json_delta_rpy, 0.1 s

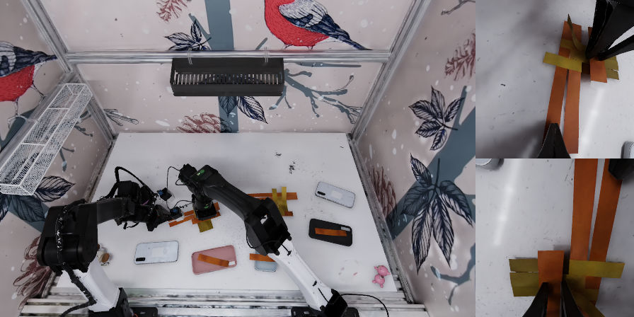R 328 88 23, -7 14 -99, 93 35 -2, 16. L 330 210 16, 22 -70 -68, -86 -47 20, 0. Camera -103 -53 912, 62 1 -78, 0 -100 -1

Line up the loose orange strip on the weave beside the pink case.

{"right": {"position": {"x": -0.1, "y": 0.4, "z": 0.7}, "grip": 0.12}}
